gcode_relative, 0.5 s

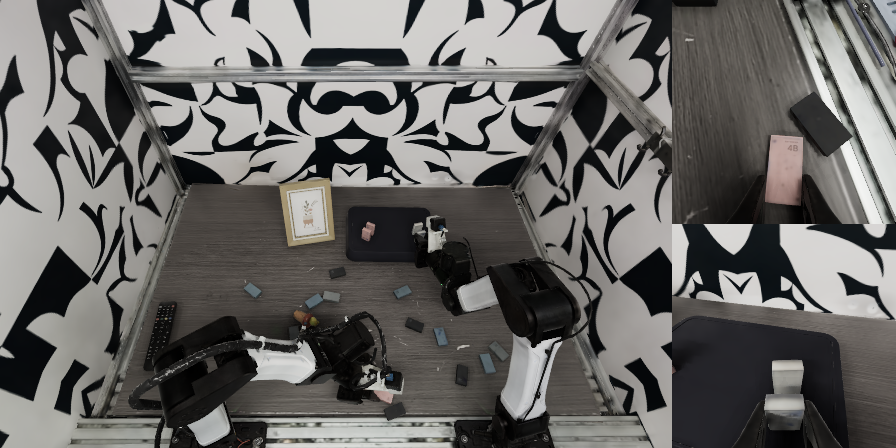R 489 -192 77, 94 21 -27, 22 -98 0, 23. L 95 -37 14, -18 -63 -76, -96 28 0, 24. Camera -112 65 900, 62 -1 -79, -1 -100 1

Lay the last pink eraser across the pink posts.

T1 G91 G1 X-0.4 Y0.8 Z-0.2 A0.4 B-0.2 C0.2 S12.3
T2 G91 G1 X19.0 Y2.3 Z49.3 A0.0 B-0.3 C9.7 S13.2
